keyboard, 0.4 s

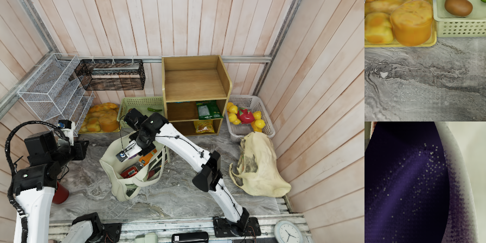R -197 665 390, -44 90 7, -66 -37 66, 31. L -406 585 376, -3 58 81, 100 0 4, 40. Camera 879, 0 77 64, 100 0 0

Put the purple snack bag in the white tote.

R> a5 f38 s1 k2 q1 l1 x3
